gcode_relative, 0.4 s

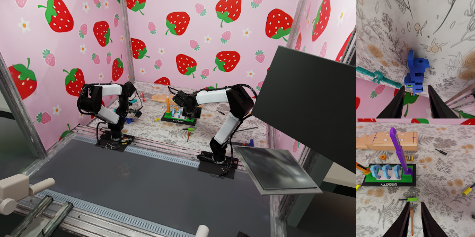R 195 -109 134, 71 3 -70, 4 -100 0, 23. L 161 340 56, 25 25 -94, -97 5 -25, 45. Camera -871 -350 872, 78 25 -58, 30 -95 0

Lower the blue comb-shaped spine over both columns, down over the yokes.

T1 G91 G1 X0.0 Y0.0 Z0.0 A0.0 B0.0 C0.0 S23.1
T2 G91 G1 X13.3 Y3.4 Z-8.9 A-0.1 B-3.1 C-0.9 S44.6
